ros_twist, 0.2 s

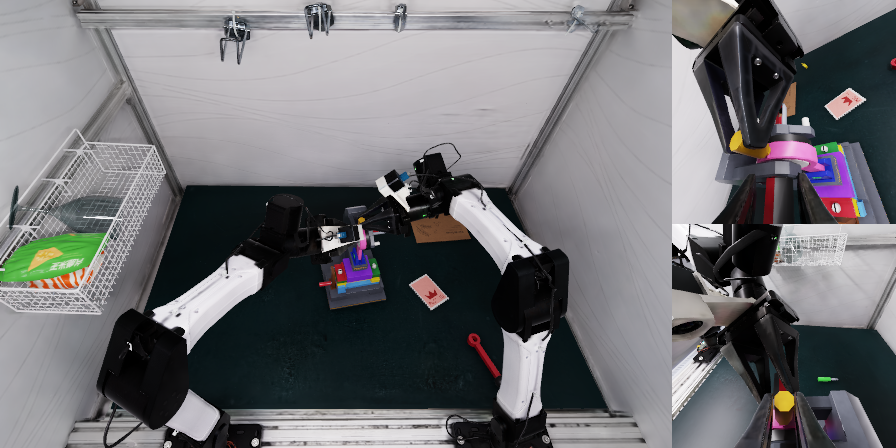R 383 -18 281, -18 96 -19, 98 18 -2, 16. L 366 18 251, 44 -81 -38, -79 -15 -60, 35. Camera -121 56 877, 64 -1 -77, -1 -100 1

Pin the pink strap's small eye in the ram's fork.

right_twist: {linear: {x: 0.000, y: 0.000, z: 0.000}, angular: {x: 0.00, y: 0.00, z: 0.00}}
right_gripper: {position: 0.015}
left_twist: {linear: {x: -0.001, y: 0.001, z: -0.003}, angular: {x: 0.00, y: 0.00, z: 0.00}}
left_gripper: {position: 0.035}
